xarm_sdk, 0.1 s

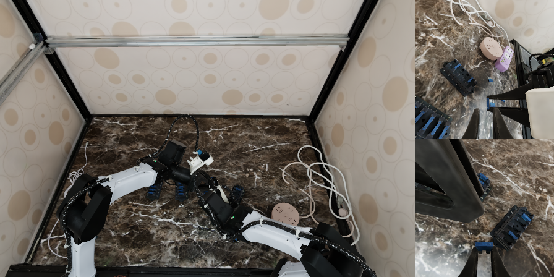R 260 -124 88, 66 4 -75, 27 -95 19, 16. L 305 -87 133, -19 -87 -45, -82 -11 56, 15. Camera -100 -74 929, 62 -1 -79, -2 -100 -1
right.set_servo_cartesian([260.2, -123.8, 88.2, 165.9, -39.4, 24.8])
right.set_gripper_position(145)
left.set_servo_cartesian([305.4, -86.6, 132.7, 128.5, -44.0, -41.1])
left.set_gripper_position(132)

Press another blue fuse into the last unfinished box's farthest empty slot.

right.set_servo_cartesian([274.8, -120.4, 116.4, 168.6, -46.7, 20.2])
right.set_gripper_position(88)
left.set_servo_cartesian([305.3, -87.6, 134.8, 128.0, -44.1, -40.8])
left.set_gripper_position(142)
